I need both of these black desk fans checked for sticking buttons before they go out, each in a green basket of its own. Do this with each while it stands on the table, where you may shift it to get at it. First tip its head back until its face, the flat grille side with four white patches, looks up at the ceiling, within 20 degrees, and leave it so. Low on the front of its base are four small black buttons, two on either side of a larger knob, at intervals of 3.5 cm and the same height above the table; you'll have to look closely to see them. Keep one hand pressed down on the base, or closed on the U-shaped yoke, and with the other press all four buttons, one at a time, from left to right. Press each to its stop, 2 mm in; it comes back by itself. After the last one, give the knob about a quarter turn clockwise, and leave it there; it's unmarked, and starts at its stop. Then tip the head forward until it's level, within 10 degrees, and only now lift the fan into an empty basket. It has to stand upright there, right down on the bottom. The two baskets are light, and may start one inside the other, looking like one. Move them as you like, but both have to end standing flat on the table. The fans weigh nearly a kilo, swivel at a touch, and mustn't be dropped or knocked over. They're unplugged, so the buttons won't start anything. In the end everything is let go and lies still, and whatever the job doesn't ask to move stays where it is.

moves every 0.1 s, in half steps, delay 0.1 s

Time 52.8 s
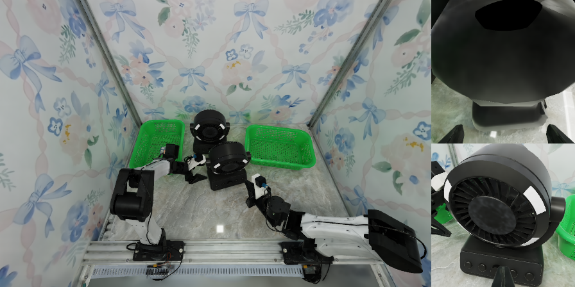C551 R533681337454517587588500547000 L487701359586549516519499402075

hold
hold
hold
L513488503
L523478506501500498500
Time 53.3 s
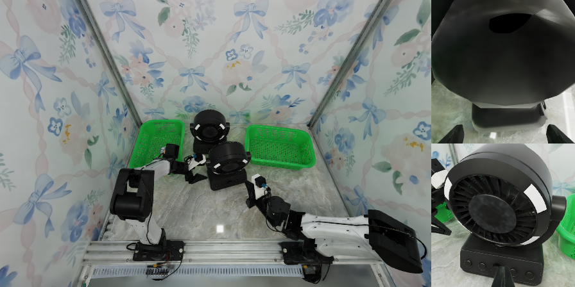C551 R533681337453517587588500547000 L487701359586549515519498402075

L534468510
L534460515
L520466517506496499500
L507474516507494501500
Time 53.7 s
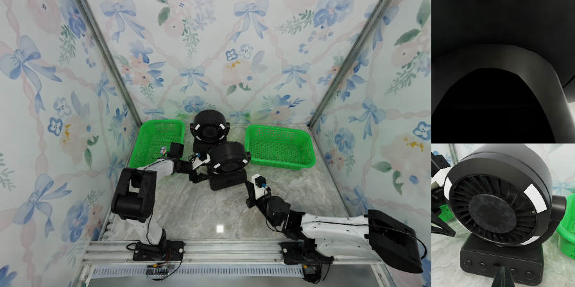C551 R533681337453517587588500547000 L493699359587547512516496401075

L496480515506494502488
L494482513507494504488
L494482513507494504493
L494482513507496504500
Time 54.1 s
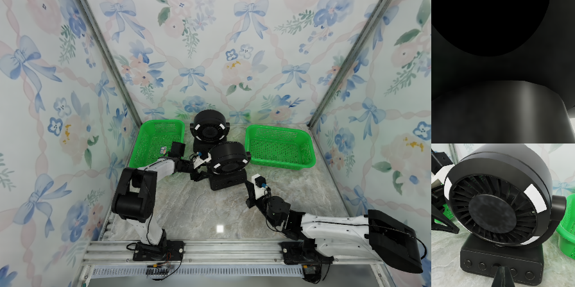C551 R533681337453517587588500547000 L494698359588547513517495402064

L495484512507496504500
L495490509506496502500
L495500503503498503488
L496504502502498501488
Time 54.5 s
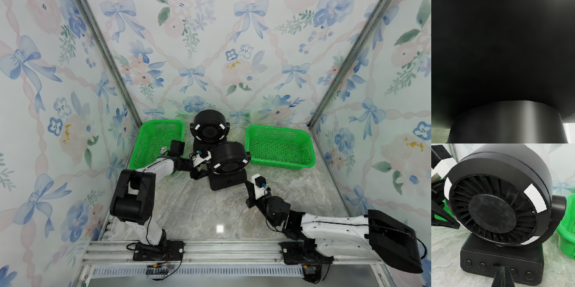C551 R533681337453517587588500547000 L493695360587547515518498402062

L497506500499500502494
L498504499
L500504497
L500504497
L507500498498500499492
L513494500498500499492
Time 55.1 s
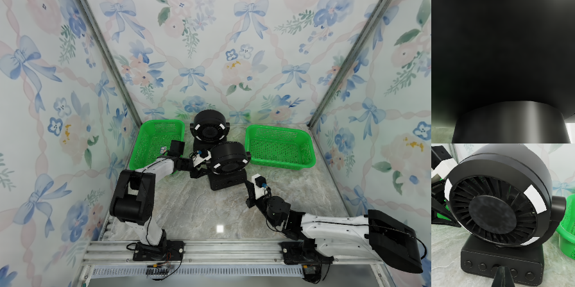C551 R533681337453517587588500547000 L493695361587547516519499402052

L519490502500500500495
L527484504
L523484506
L514484509
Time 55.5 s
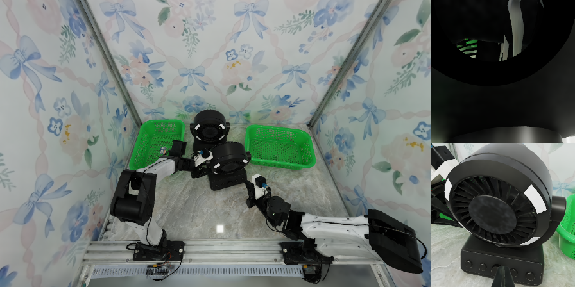C551 R533681337453517587588500547000 L495695360586548515519498402046

L511484509
L511484509
L511484509503500497460
L511484509503500497460
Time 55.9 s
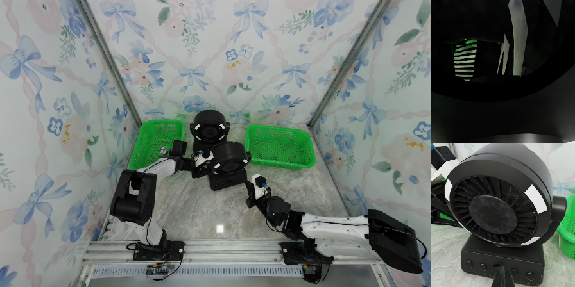C551 R533681337453517587588500547000 L495695360586549515519497402040

L511484506503500497467
L508484506504500495466
L505486507504500495466
L502480507505500491490
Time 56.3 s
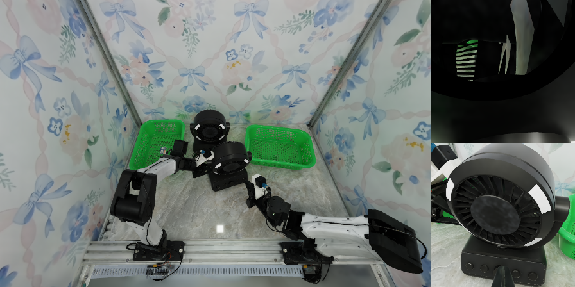C551 R533681337453517587588500547000 L496695360586549515519497402035

L498474506507500488490
L498464506508502484490
L497454503511502478490
L502442501513504475490
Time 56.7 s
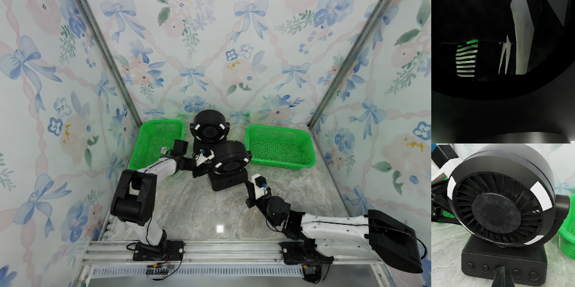C551 R533681337453517587588500547000 L496695361586549515521495402035

L501428498514506470490
L500414497515508469490
L499402492517510467490
L500382487518512466490
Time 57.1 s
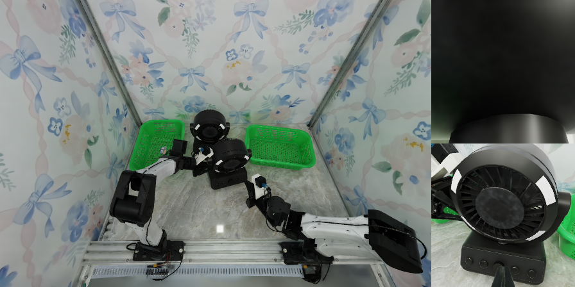C551 R533681337453517587588500547000 L496693362587546519524494403035

L506364484521514465490
L504346480521516468490
L502330481523518469490
L506340487527520470490
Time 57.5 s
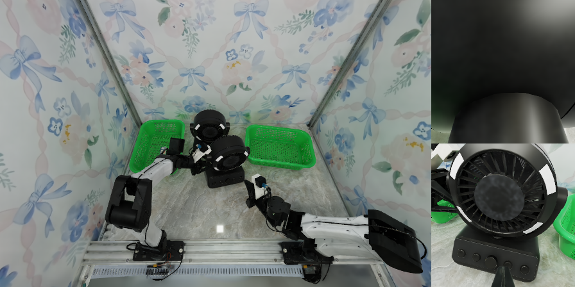C551 R533681337453517587588500547000 L494687361587546521529488405035

L509358489533520470490
L485360477533512470490
L458356466529504472490
L464364468530506473490
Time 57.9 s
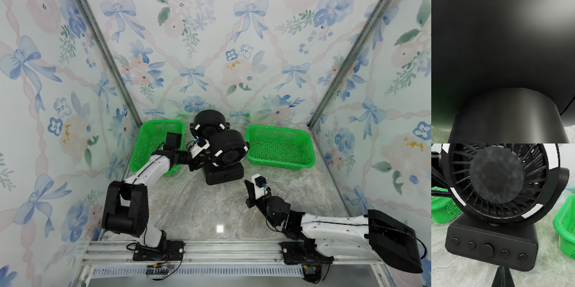C551 R533681337453517587588500547000 L492678362586545524532488406035

L460366464533504473490
L461378460533502476490
L459388456528502476490
L451390452528498479490
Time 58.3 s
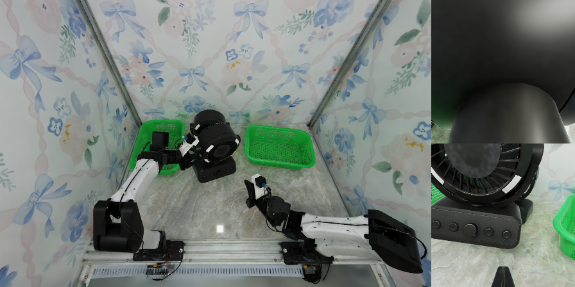C551 R533681337453517587588500547000 L482669360583544535543490410035

L448392457529498480490
L456398459529500480490
L454398462531498481490
L452394463532498483490
